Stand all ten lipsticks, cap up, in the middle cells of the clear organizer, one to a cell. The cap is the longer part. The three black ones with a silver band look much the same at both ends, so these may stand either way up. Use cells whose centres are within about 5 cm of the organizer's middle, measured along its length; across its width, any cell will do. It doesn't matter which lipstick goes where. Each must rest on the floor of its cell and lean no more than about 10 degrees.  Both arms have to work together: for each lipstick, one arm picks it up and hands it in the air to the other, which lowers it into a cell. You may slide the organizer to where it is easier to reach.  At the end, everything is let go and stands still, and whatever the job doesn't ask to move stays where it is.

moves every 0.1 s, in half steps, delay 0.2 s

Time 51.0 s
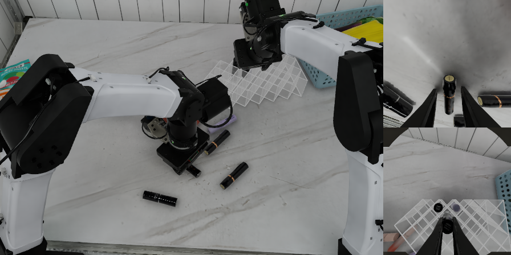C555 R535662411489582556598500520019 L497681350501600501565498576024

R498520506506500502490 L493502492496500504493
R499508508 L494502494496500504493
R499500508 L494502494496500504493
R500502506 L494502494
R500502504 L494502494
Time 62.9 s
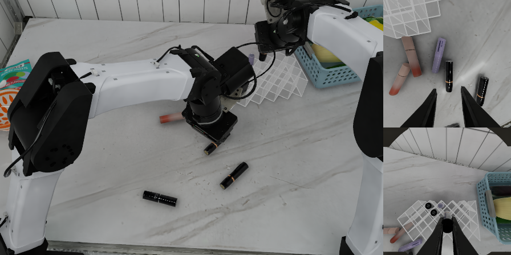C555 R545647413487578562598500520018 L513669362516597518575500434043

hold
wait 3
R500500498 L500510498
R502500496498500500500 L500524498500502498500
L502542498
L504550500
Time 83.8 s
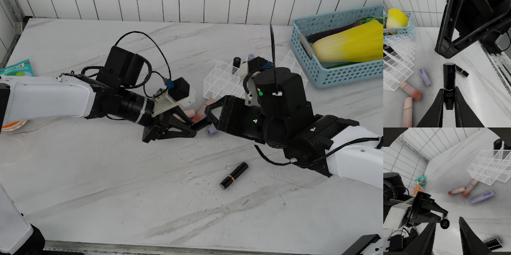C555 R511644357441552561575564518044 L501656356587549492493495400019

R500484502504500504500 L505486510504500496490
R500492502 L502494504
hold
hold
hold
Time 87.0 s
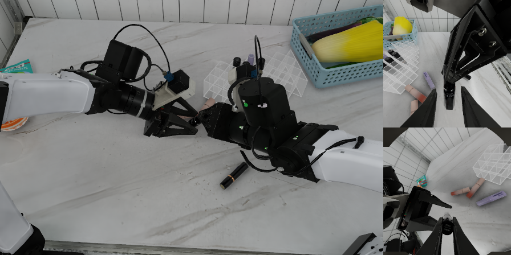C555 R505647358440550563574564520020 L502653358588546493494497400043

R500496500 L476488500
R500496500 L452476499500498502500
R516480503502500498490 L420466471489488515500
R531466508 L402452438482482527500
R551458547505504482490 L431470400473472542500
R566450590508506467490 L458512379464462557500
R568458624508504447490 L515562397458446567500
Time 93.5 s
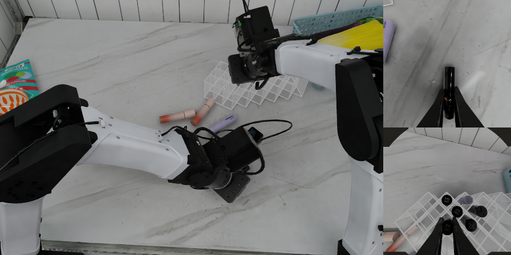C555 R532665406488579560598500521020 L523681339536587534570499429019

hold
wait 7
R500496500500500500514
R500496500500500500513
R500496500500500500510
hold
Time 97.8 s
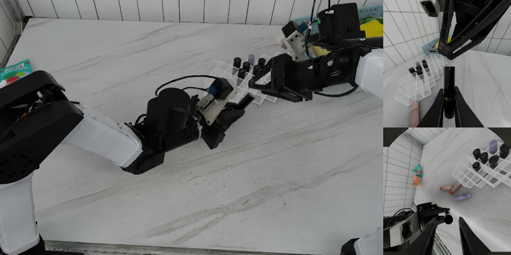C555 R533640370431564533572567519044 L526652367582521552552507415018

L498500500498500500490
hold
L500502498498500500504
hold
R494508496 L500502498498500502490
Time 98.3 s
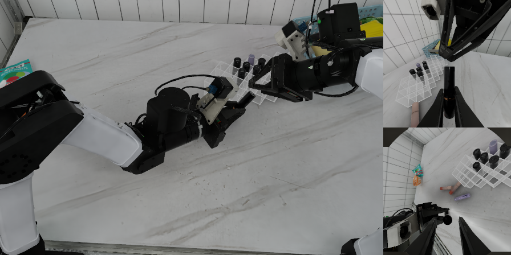C555 R533640370431564533572567519044 L526652367582521553552507415018

R489514493
R481522489 L498502500498500502504
R478522493
R476520498506500498500 L498500500500500500490
R478516503506502496500
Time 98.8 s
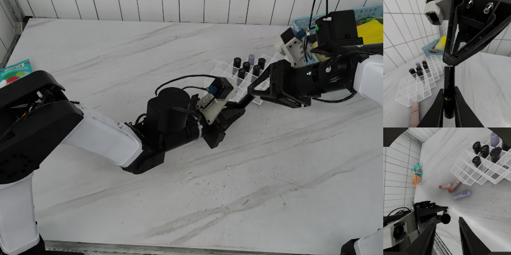C555 R532644367431565531571568518044 L526652367582522552552507415018

R484510507508504495500 L500496500500500500504
R489504509508504497500
R497500510508504497500 L500496500500500500490
R499498510506504498500 L500494500
R499496510506502498500 L500494500502500498504
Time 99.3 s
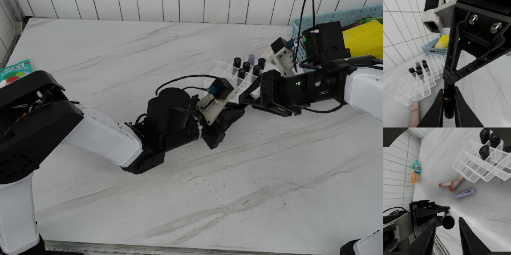C555 R529647366431565532571568518044 L526653367582523552552507415018

R499498508506502496500 L500494500
R499498508504502496500 L502494500502500498490
R499498508 L500494500
R498498506504500498468 L500494500502500498504
R500496506504500498468 L500494500
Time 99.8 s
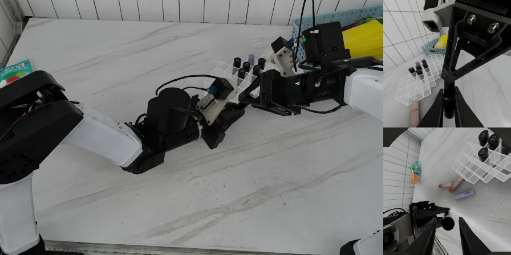C555 R528647367432565533572567518044 L526653367582523552552507415018

R500496504504500500483 L500496500502500498490
R498496504502500500493
R498496504502500500493 L500498500502500498504
R500496504502500500493
R500496504 L500498500502500498526
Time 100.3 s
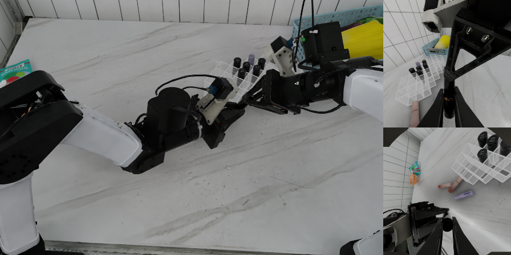C555 R529647367432565533573566518019 L526652367582522552552507415018

R500498504502500500504 L500498500500500498525
R498498502 L500502500500500500516
L498512498
R498498498500498500490 L498514498496500504500
R500498500500500500504 L498514498496500504500
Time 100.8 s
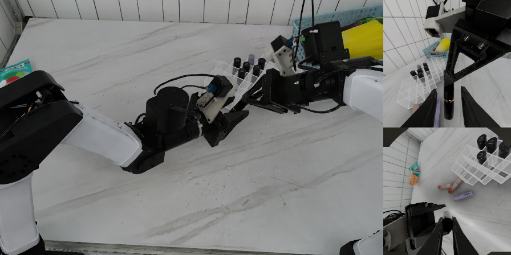C555 R528647368432565534573566519019 L526650367583519553553507415043

L473508486496500506500
L448502471495500510500
R513484509 L417496488488498537500
R525470518502500496500 L399488519484496563500
R534462556512504475500 L397510549474498588500
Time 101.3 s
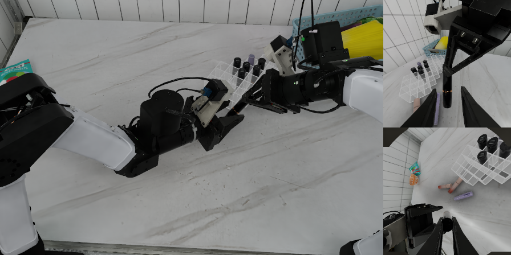C555 R528646368432565534573566519019 L521650364582524552552507415043

R538470588521508454500 L401548555463504607500
R537494608526512432500 L406608538444514618500
R538518614527518418500 L397654521428520625500
R537536606523518418500 L394676509418526620500
R543542601521520420500 L391670495415528610500
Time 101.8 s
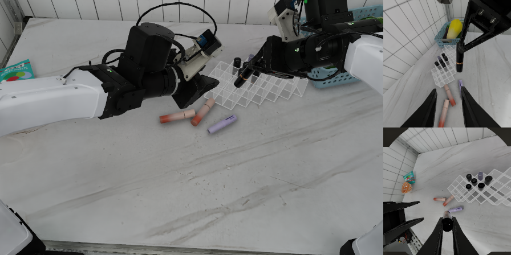C555 R532635386450571550587542526019 L508641381561560551548523415043

R545552577516518435500 L398648477422528587500
R542558555511516449500 L409624462430526567500
R532556532506512466500 L429594453447520546500
R524550522505508480500 L451572455462514531500
R515540513503504488500 L467548458473510520500
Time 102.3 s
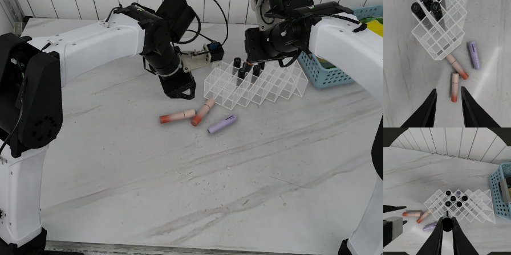C555 R536642400482577561597506522019 L495664387526595515529507405043

R510538505499502492500 L480530469481506513500
R508534503497502492500 L484526477485504509500
R508530503498502494500 L487526479485504509500
R508532501496502494500 L487524481487502509500
R506532500496502494500 L489524481487502509500
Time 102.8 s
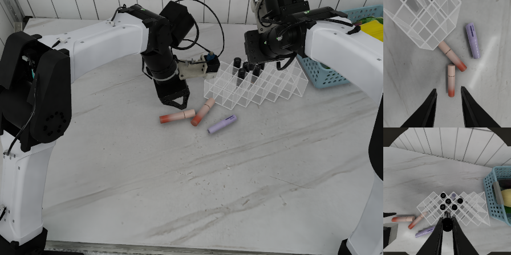C555 R537643401484576563598503521019 L493666385523597510526504404043

R506530498496502494500 L489522485486502507500
R504524498 L491514487490502505500
R502512500 L495506492
L498500496
L498498500
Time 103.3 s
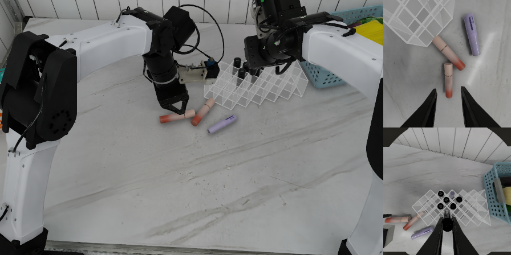C555 R538647400487578562598501520019 L492669383519598505525500403043

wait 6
R498500496498498502500 L500510502
R496502496 L498522502502498500500
R496502496 L498540500
R498502496 L498554500
R498506496496498502500 L502552506
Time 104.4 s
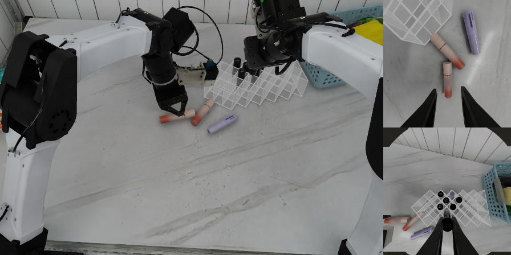C555 R538647401487577562598500520019 L491672382519598503525498403043

R498508496 L505550510
R498516496494500500500 L505544508
R498524498492500499500 L502540506
R498530498490500499500 L502528504
R498532498490500499500 L500522502
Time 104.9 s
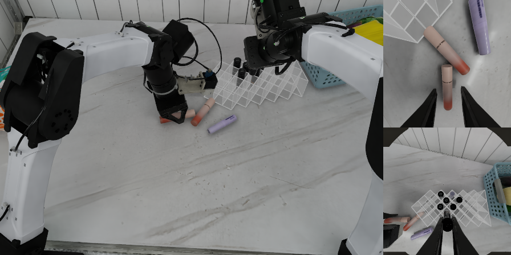C555 R538649401487578561598500520019 L491678382520598505525499403043

R498530496490500499500 L500518500
R500528498492500499500 L498520498
R498532498492500499500 L498518498
R498534500492500499500 L498518498
R498540500496500500500 L498518496496498502468
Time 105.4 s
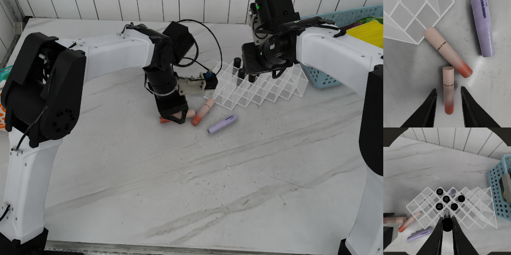C555 R538654401488581558598500520019 L491679383520598505525500403043

R498546502500500502500 L498512498498498502468
R498548502504500502500 L498506498498498502483
R496546504506500502500 L498502498500498500493
R498534504508500501500 L498502500500498500493
R498524504508500501500 L498502498500498500493
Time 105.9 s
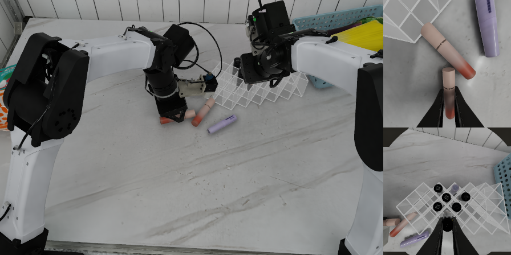C555 R538663400488582556598500520019 L491681383520598504526499403018

R498510506506500502500
R498502506
hold
hold
R500504500
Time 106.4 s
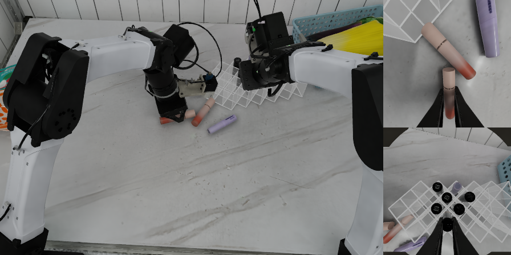C555 R537665401487580559598500521019 L491681383520598504526499404018

R502506500
R502506500
R500506498
R500504500
hold
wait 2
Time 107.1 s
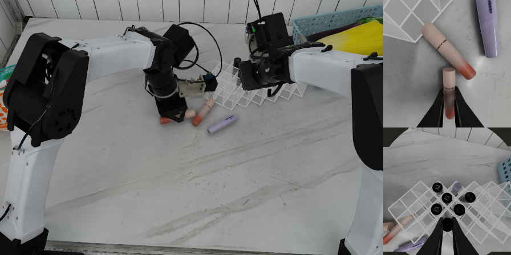C555 R537666401487579559598500521019 L491681383520598504527499404018

R502502498500502500514
R502502500500502500513
R502502498500502500509
hold
hold
hold
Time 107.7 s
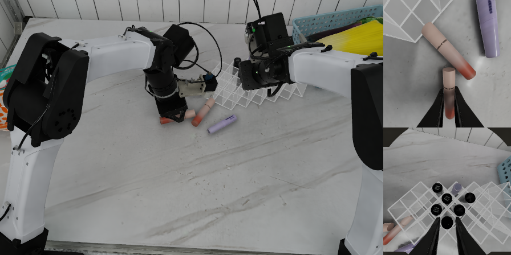C555 R537666401488579560598500520031 L491681383520598504527499404018

R500496498 L500496500
R500490498 L500490500502502500490
R500476498504500502500 L500476502506502498490
R500462500506500504500 L502462504508502495490
R499436490510496501500 L502440502503492492504
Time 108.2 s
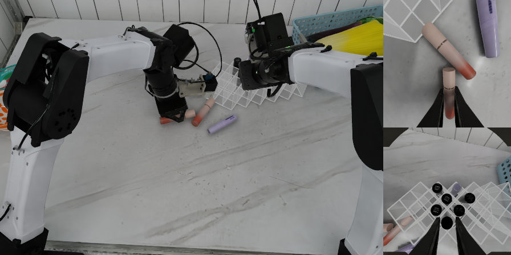C555 R537666401488579560598500520031 L491681383520598505527499404018

R499408480512494499500 L504418500497484488500
R480390447528480492512 L518400493481460479490
R460384416541466483512 L533382488466440470490
R443402392553456476507 L545384481454424467504
R435412396563452476500 L546402469442416468500
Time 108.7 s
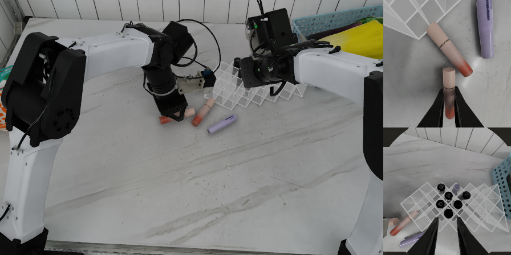C555 R535657393486575564596495527043 L493675382524597501540491409018

R436418406573454479500 L545424457430414473490
R436416414577456483500 L545438455422414477490
R437410424573464489500 L547446459417414482504
R437404430570470495500 L547452459413416484500
R448406445558482500500 L547450459411418488490
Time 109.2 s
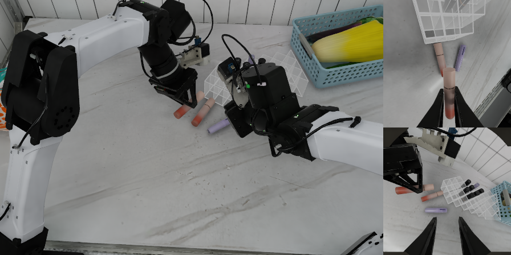C555 R522652367471556578579468553043 L501663378543589484574455450018

R461418453548490503500 L549446459409420492490
R478430471534498506500 L552442462413428494504
R489442483526502506500 L552442464416436496500
R500452496518504507500 L550446465426448497490
R502458502515504507500 L546448467436458498490
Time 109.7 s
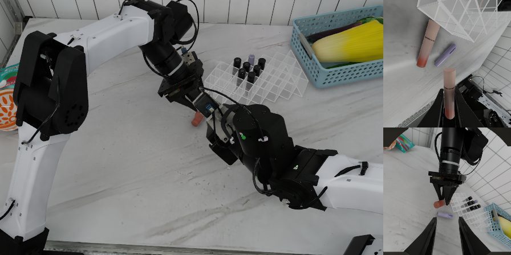C555 R513644356462538584571454553043 L509658373558575467581444516018

R504464504511504507500 L538454469452470499504
R504466504511502507500 L534456472464480498500
R502466502509500507500 L525462480476488496490
R500466502509500507500 L517466487486494495490
R500470502507500508500 L511472491492498495504
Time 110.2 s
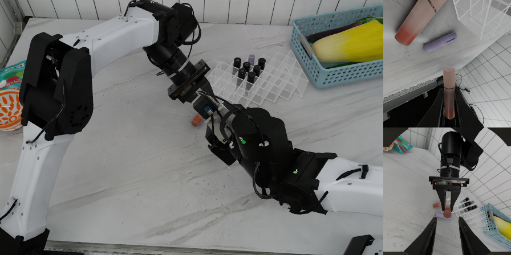C555 R513643356463535586572452551043 L514655369564565460576454547018

R498480502504500506500 L510474493496500494500
R498490502 L510474493496500494490
R498494502 L510474493498502494490
L508478493498502496504
R500496502 L503486492
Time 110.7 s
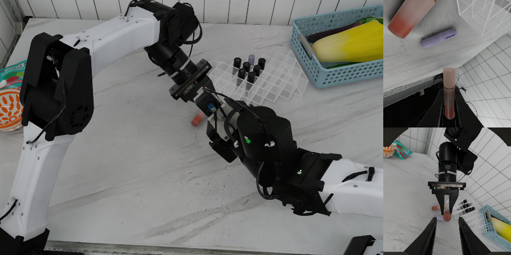C555 R513639356462532587573453549043 L515652369566563460574454549018

L501496492498502500490
L500500494
L500502498500500500504
R498496500
R498496500 L500502502500500500490
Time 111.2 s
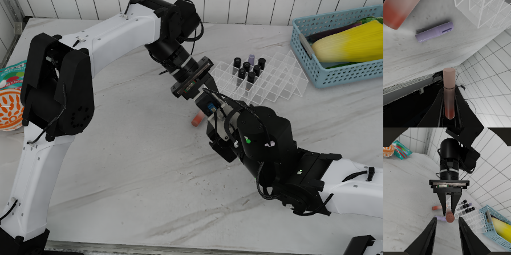C555 R513639356462532587573453549043 L516651368566562458574454549018

L498502502
L500502502500500500504
L500502502
R503500510500498502500 L500502500500500500490
R507506520500496506500 L500502500
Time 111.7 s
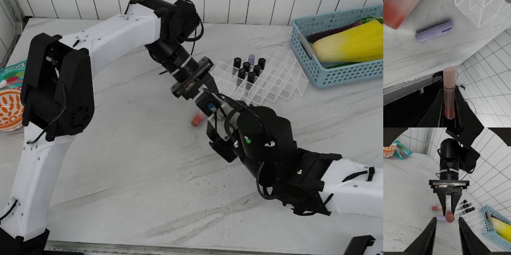C555 R513639356462531587573453549043 L516651368566562458574454549018

R508516526500496504500 L500502500500500500504
R502528526 L498500502
R495544520498494498500 L500502500500500500490
R495550516496494496500 L500502500
R499542510496496498500 L500500500500500500504
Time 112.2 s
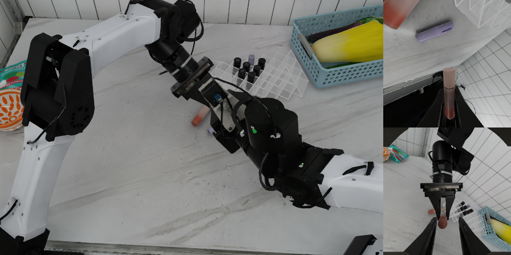C555 R514639361461529588575454548043 L516651368566562458574454549018

R500538504
R500534498 L500500500500500500490
R502534496496498496500
R504534496496498494500 L500500500500500500504
R506536496494498494500
